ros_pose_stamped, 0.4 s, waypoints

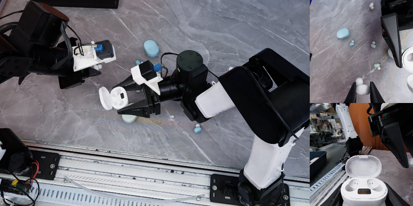R 162 46 133, -37 93 -3, 93 37 -4, 59. L 225 121 161, 42 -45 -79, -90 -32 -30, 19. Camera -99 -70 701, 42 5 -91, 13 -99 0
right_pose: {position: {x: 0.1616, y: 0.0461, z: 0.1330}, orientation: {x: -0.413, y: -0.585, z: -0.383, w: 0.584}}
right_gripper: {position: 0.0587}
left_pose: {position: {x: 0.2251, y: 0.1208, z: 0.1606}, orientation: {x: 0.745, y: -0.582, z: 0.323, w: 0.049}}
left_gripper: {position: 0.0191}

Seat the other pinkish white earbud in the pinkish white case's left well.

right_pose: {position: {x: 0.1596, y: 0.0479, z: 0.1335}, orientation: {x: -0.413, y: -0.585, z: -0.371, w: 0.591}}
right_gripper: {position: 0.0458}
left_pose: {position: {x: 0.1877, y: 0.1074, z: 0.2123}, orientation: {x: 0.584, y: -0.772, z: 0.234, w: -0.088}}
left_gripper: {position: 0.0143}
